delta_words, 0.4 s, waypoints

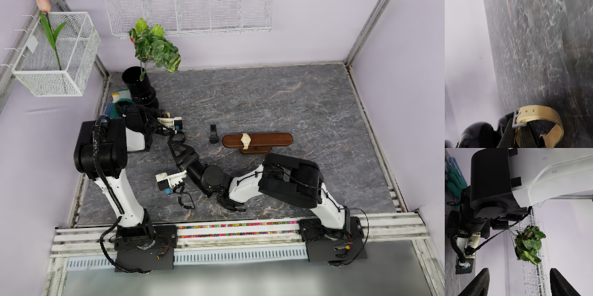R -171 663 347, -70 -17 70, 11 -98 -14, 61. L -263 800 581, 22 46 86, -10 89 -45, 3. Camera 841, -2 89 46, 100 2 0

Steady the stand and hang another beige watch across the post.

R left 3 down 10 away 1 cw 2 tipright 2 open 1 L right 8 up 49 near 15 tipnear 9 ccw 6 tipright 3 close 3
